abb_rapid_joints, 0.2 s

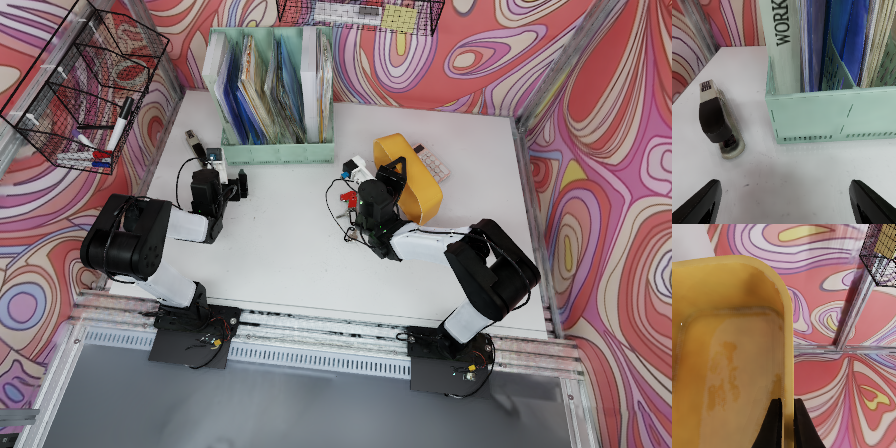R joints 45 95 41 47 67 -83, 372 -146 199, 93 -37 -4, 2 -4 100, 6. L joints -3 90 21 45 -11 0, 381 314 74, 90 15 -40, 13 -99 -8, 90. Camera -159 -30 890, 45 3 -89, 10 -99 2
T_ROB_R: MoveAbsJ [45.3,95.1,40.8,47.5,67.1,-82.7], vmax, fine, tool0;
T_ROB_R: g_MoveTo 5.6;
T_ROB_L: MoveAbsJ [-3.0,90.2,20.8,45.0,-11.3,0.2], vmax, fine, tool0;
T_ROB_L: g_MoveTo 89.8;

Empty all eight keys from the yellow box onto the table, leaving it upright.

T_ROB_R: MoveAbsJ [41.5,83.1,42.3,10.2,61.4,-54.1], vmax, fine, tool0;
T_ROB_R: g_MoveTo 0.0;
